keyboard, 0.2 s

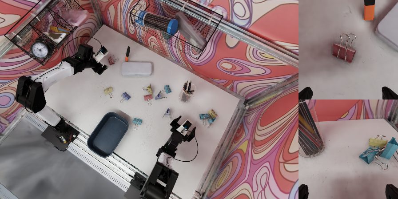R 214 965 164, 60 34 72, 77 -1 -64, 94. L -295 937 542, 35 79 50, 66 17 -73, 82. Camera 1037, 0 95 30, 100 0 0

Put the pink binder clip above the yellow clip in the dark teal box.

L> d5 w13 k2 e2 j3 x1
